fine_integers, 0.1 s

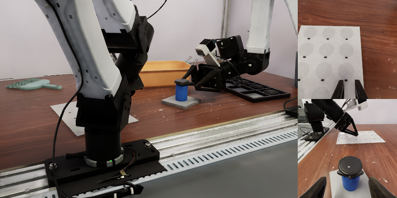R 216 -23 56, -9 98 -17, 100 9 -3, 66. L 228 216 44, 71 7 -70, 14 -99 4, 17. Camera -429 419 266, 86 -41 -32, -43 -90 0
21571,-2263,5562,-12802,-13606,-10398,6563,22830,21565,4382,-28697,-2266,-12075,1705

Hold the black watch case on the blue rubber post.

22053,-1158,5915,-12842,-13517,-10612,6572,23545,21450,3776,-28321,-2345,-13279,1657
